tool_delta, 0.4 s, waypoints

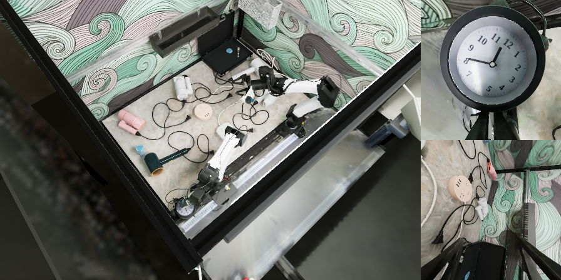R 154 1196 935, -94 32 9, -31 -95 5, 89. L -50 1313 331, -26 95 -17, -52 1 85, 6. Camera 1401, 1 89 45, 100 -1 0

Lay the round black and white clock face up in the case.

R531503510496504497501 L500501500500500500494
